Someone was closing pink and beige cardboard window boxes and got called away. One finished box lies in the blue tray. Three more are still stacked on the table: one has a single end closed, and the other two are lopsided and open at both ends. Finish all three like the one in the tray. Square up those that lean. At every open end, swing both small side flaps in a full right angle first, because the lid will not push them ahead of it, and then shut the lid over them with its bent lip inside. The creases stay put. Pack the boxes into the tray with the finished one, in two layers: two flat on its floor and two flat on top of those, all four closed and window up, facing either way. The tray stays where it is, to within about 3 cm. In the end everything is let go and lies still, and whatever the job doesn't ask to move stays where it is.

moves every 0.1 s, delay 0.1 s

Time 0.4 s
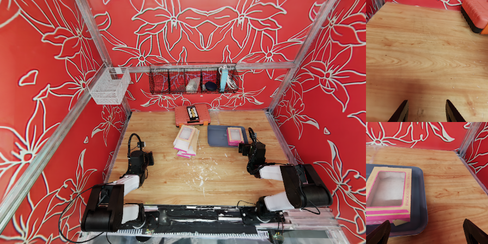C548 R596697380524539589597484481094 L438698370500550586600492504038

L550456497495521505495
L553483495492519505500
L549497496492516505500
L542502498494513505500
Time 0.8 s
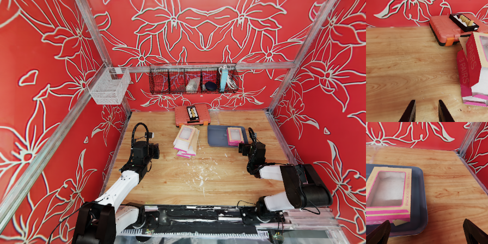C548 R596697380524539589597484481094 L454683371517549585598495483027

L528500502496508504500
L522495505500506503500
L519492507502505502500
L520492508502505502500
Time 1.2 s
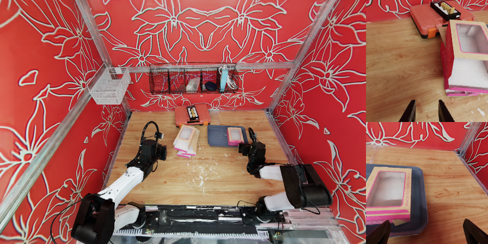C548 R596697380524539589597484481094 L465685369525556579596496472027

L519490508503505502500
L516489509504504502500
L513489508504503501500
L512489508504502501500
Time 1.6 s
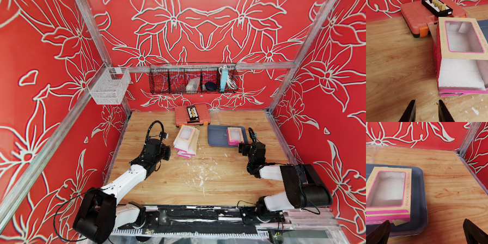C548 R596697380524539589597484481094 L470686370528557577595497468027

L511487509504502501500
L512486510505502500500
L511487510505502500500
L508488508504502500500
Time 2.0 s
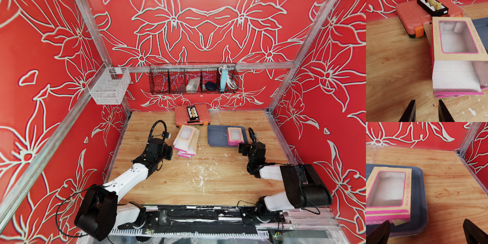C548 R596697380524539589597484481094 L473687370530558576594498465027

L506487508504501500500
L505485508505501500500
L504487508505501500500
L504488507504501500500
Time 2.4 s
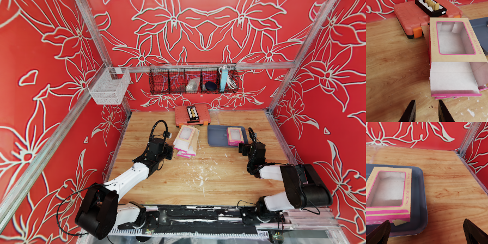C548 R596697380524539589597484481094 L474686370530557576593498465027

L503488507504500500500
L503489506504500500500
L502493504
L501497502
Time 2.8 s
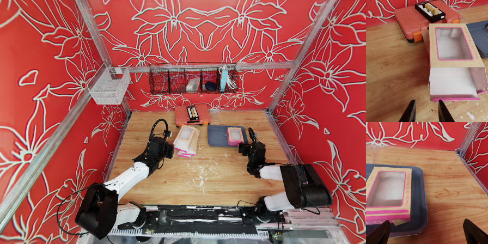C548 R596697380524539589597484481094 L475684372530555578593499464027

hold
hold
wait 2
L505507508
L508513514
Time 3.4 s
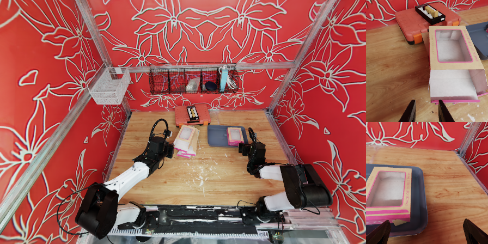C548 R596697380524539589597484481094 L475684373530554578593500464027

L509515515
L507512514
L506505514
L505502514502499498500
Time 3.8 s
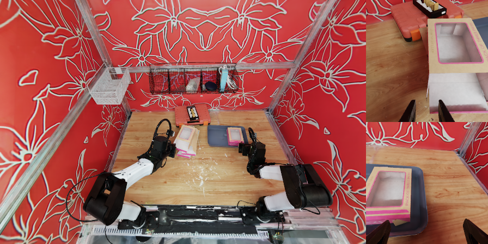C548 R596697380524539589597484481094 L477690376530557577593500464027

L504503512
L503504509
L502504508
L502504508
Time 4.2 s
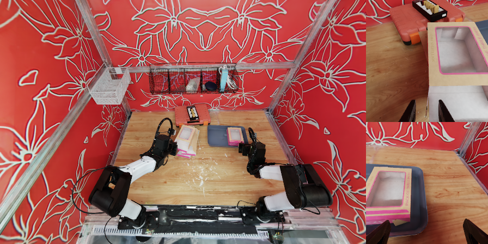C548 R596697380524539589597484481094 L479691380530555578593500464027

L502504508
L501504506
L500503504
L499502502
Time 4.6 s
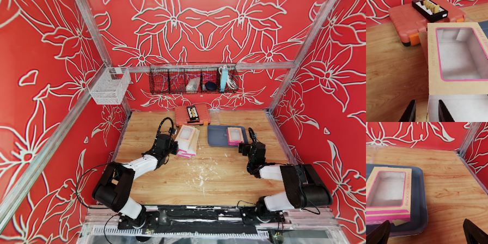C548 R596697380524539589597484481094 L480692382530555578593500464027

hold
hold
L499502500
hold
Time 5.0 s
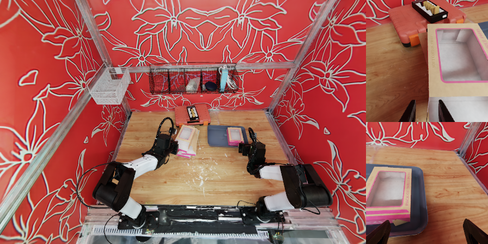C548 R596697380524539589597484481094 L480692382530555578593500464027

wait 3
L502503502
L505506505500499499500
L504505505500499499495
L502501504501499499495
L502496502501499499494
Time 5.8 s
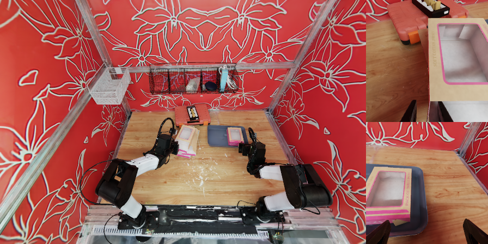C548 R596697380524539589597484481094 L481695383530556578594499465023

L501495502502500500494
L501497501501500500494
L501498501501500500494
L501498501501500500494
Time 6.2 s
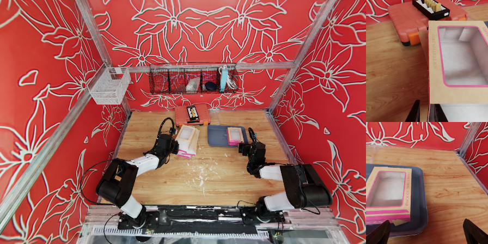C548 R596697380524539589597484481094 L481694384530555578594499465016

L501498500501500500495
L500499500500500500495
L500499500500500500495
L500499500500500500495
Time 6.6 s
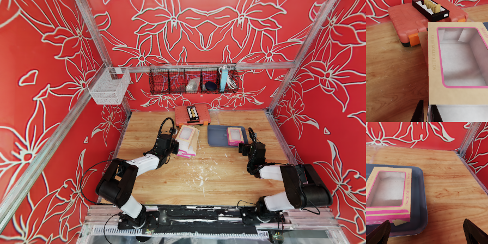C548 R596697380524539589597484481094 L481694384530554579594499465004

L500500500500500500495
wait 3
L500500500500500500507
L499498499501500499500
L499496499503500497500
L499491499504500496500
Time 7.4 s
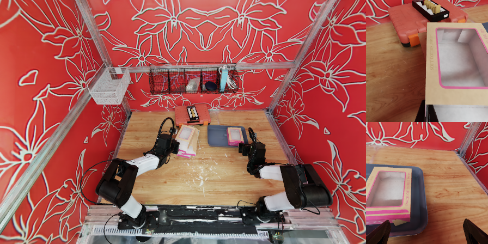C548 R596697380524539589597484481094 L481694384530554579594499465001

L499486498504500495500
L499483493503500496500
L500479489502500497500
L504483476501505498500
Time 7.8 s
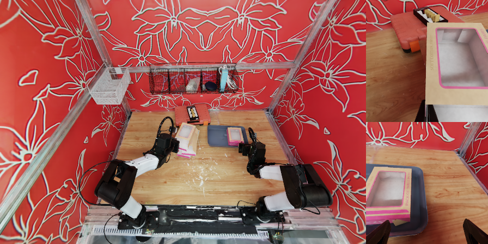C548 R596697380524539589597484481094 L481689385531549581594498466001

L506492464498510500500
L510502454497521502500
L512509449496530503500
L515512448496537504500
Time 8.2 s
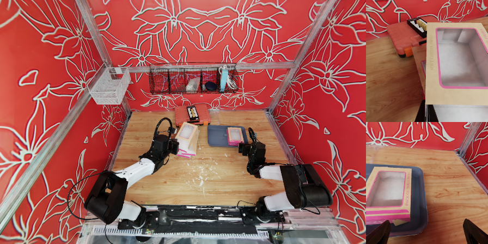C548 R596697380524539589597484481094 L484683375543546578588497453001

L515512447496540505500
L516512445497542505500
L518514442497544504500
L517519440496545504500
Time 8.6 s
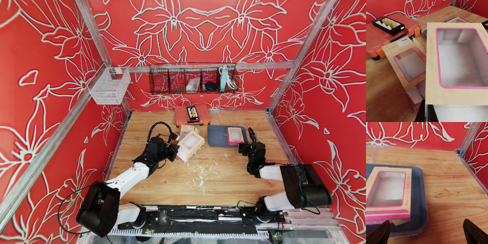C548 R596697380524539589597484481094 L487682365562548561570500429001

L516523439496545503500
L513530445496545503500
L512536452497545502500
L508542464496544501500
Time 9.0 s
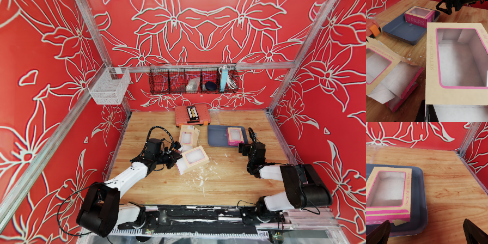C548 R596697380524539589597484481094 L492691351580554527532500405001

L505540472498543499500
L503537478500532497500
L501535479500521495500
L500529479499512494500
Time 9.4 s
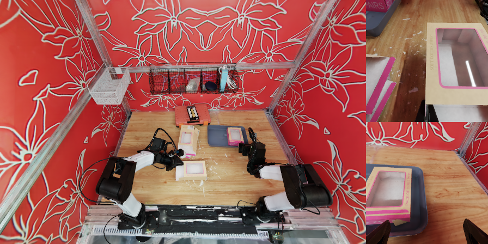C548 R596697380524539589597484481094 L493703348582558502504499400001

L500526482498507494500
L500517485497504494500
L500507488497503495500
L500501489497503495500
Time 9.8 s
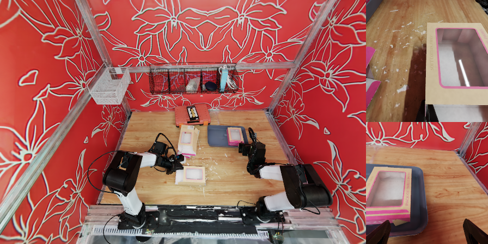C548 R596697380524539589597484481094 L493711346582557498498501400001

L499500488496503495500
L499500487495503495500
L499501486494502496500
L499502487494502497500
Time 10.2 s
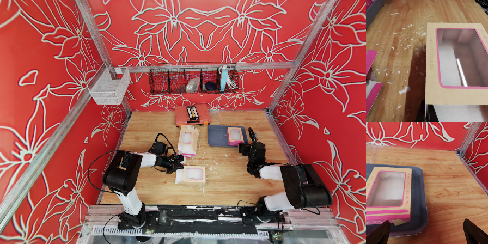C548 R596697380524539589597484481094 L493711347583555499497503400001

L499502488495501498500
L499502492496501499500
L499501495
hold
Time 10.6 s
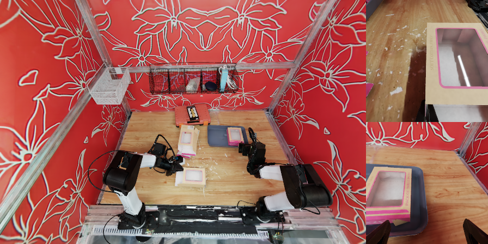C548 R596697380524539589597484481094 L493711344585553495495498400001

hold
hold
hold
hold
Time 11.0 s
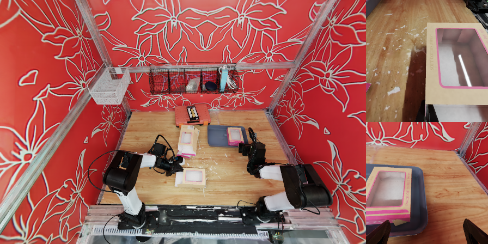C548 R596697380524539589597484481094 L493711343585553494495497400001

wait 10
L500503502
L500505502
L500507502
L500508502
L500509502
L500509501
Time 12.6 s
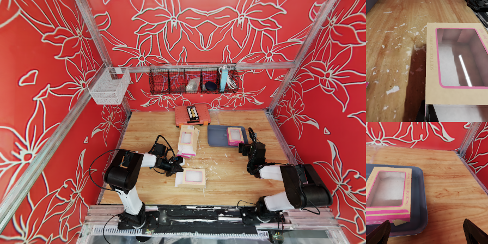C548 R596697380524539589597484481094 L493713343584553494495497400001

L500510500
L499511499
L499512498
L499513498
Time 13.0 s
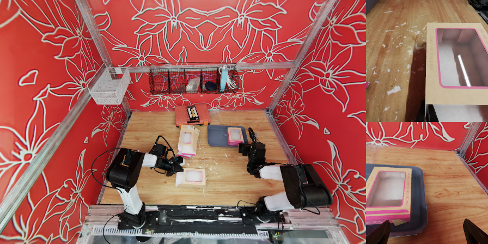C548 R596697380524539589597484481094 L493714344585552494495498400001

L498516497
L497518497499499503500
L500500500500500500500
L500500500500500500500
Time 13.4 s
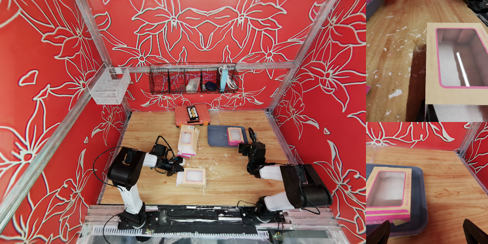C548 R596697380524539589597484481094 L494714345587549494494500400001

hold
hold
L500502500499500505500
L500504500498500508500
L500504500498500508500
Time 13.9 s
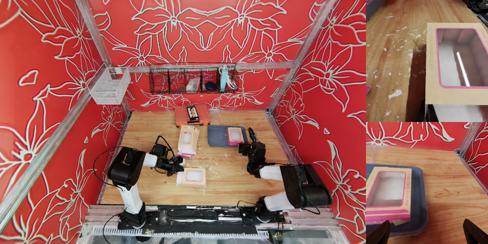C548 R596697380524539589597484481094 L494714345587549494494499400001

L500504500500500507500
L499504500501500505520
L499504500501500505520
L500502500501500504513
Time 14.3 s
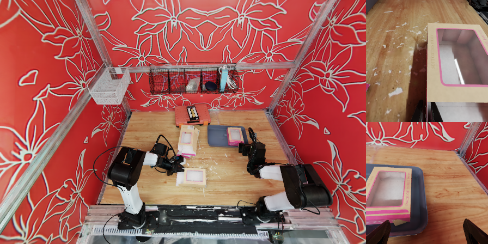C548 R596697380524539589597484481094 L494715345585553493494496400014

hold
hold
hold
R491499495497495499500 L492494501
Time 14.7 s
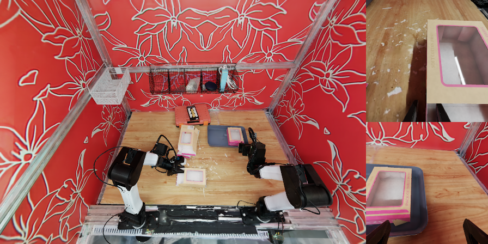C548 R596697380524539589597484481094 L494715345583555493494497400021

R482498490494489498500 L485489501
R464495481489479496500 L476482502
R450495474485472495500 L469477504
R442500468480466494500 L463469501499499498500
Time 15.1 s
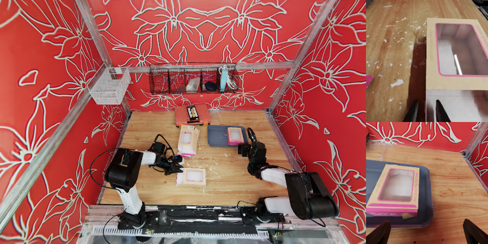C548 R590694377515542589598482492094 L489712346582557494495497400021

R440504466477464492500 L460464495496499497500
R441506464475464491500 L465454487481488495495
R440507461474463491500 L473446481466477493495
R442507458474463491500 L483440475454467491494
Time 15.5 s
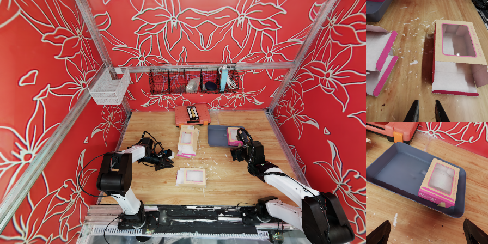C548 R572691370488557582593478529094 L476702348582558499504494400018

R444505457475463491500 L488436476447461490494
R444503456476464492500 L489436478444457489494
R445504455476464492500 L489437481441455489495
R446503455476464491500 L489439481440454488495
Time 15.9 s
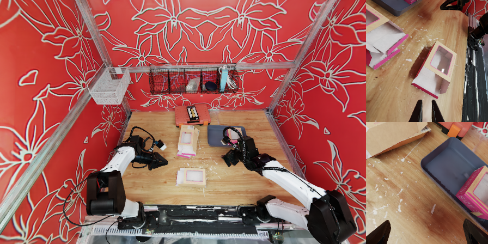C548 R550689358464575556570482569094 L470681342582556509541451423009

R448502455476464491500 L489439481439454488495
R448500455477464492500 L489440481439453488495
R450500454477464492500 L488441481439453489500
R451505453477463492500 L492461484454466491500
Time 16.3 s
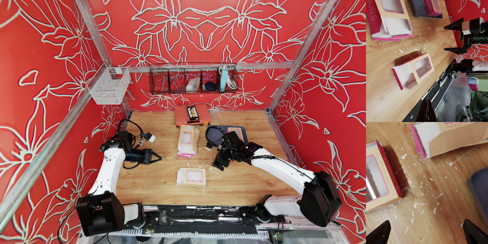C548 R532688349456587524540494592094 L465661338581556518559422480000

R452511454476463492500 L496482488468479493500
R459526459482473494500 L499499492480489495500
R466538464487484496500 L499502497488493497507
R482529473492492498500 L499501501493495498500
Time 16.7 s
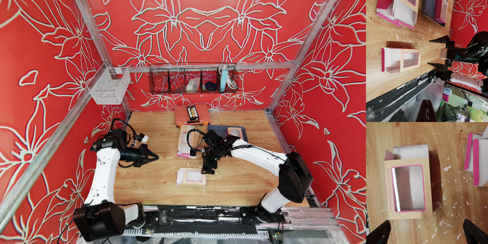C548 R517693340459591499513507599094 L465656335580557517557418507000

R491516485495497500500 L499501502495497498500
R496505494496500501500 L499501502497498498500
R498503495497500501500 L499501502
R500503494496500500500 L500500502
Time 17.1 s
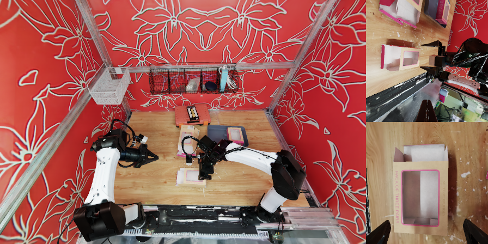C548 R514698336460591494508509599094 L464657335580557517556418513000

R501504494496500500500
R502504494496501499500
R502504495497500499500
R502503497
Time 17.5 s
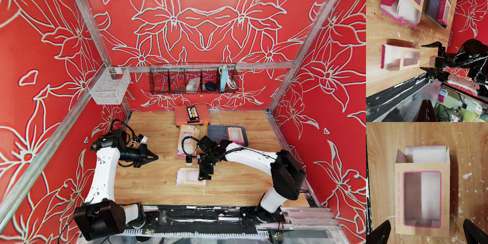C548 R513698335459591493508511599094 L464657335580557517556418514000

R502502498
R502502498
R502501498
hold
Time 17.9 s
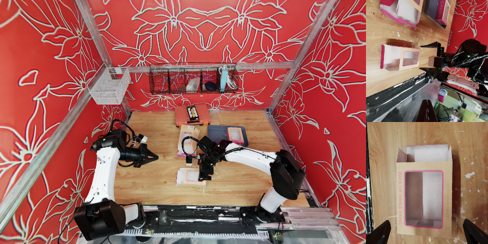C548 R514699335459591492508513599094 L464657335581557517555418514000

hold
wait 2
R494506501500501500500
R490510501
R486514502
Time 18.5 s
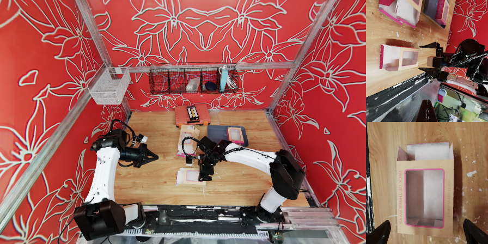C548 R514700335460591491508513599094 L464656335581556517555417514000

R487511501
R489508503
R490506504502501501500
R492506504502501501500
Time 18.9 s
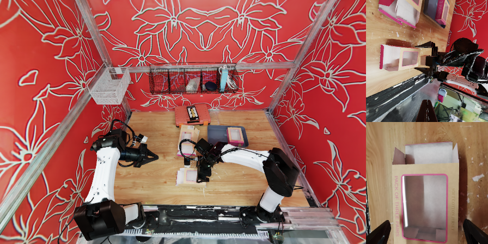C548 R511704334460591490508515599094 L464656335581556517555417514000

R493505502
R494502501503501501500
R495500499
R496499497
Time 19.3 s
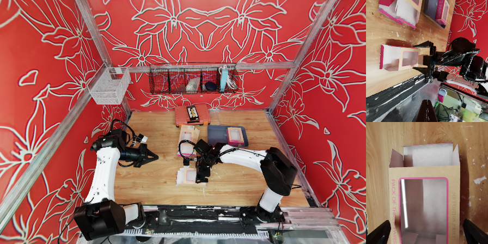C548 R510705334460591490509515598094 L464656335581556517555417514000

R496498497
R496496497503501501500
R496494500504501502500
R496493502504501502500
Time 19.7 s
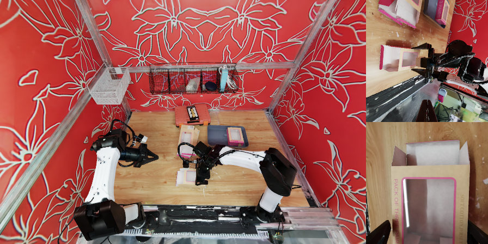C548 R510707332461591488509516598094 L464656335581556517555417514000

R497492504504501502500
R496491504504501502500
R496491504505501502500
R496491504505501502500
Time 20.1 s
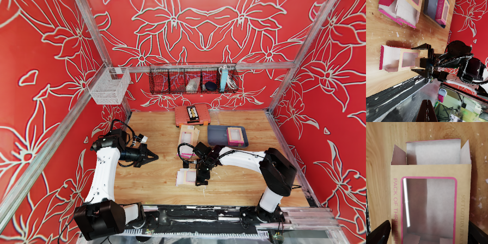C548 R510707331461592488509516598094 L464656335581556517555417514000

R496492504504500502500
R498494503503500502500
R499497502
R499499502
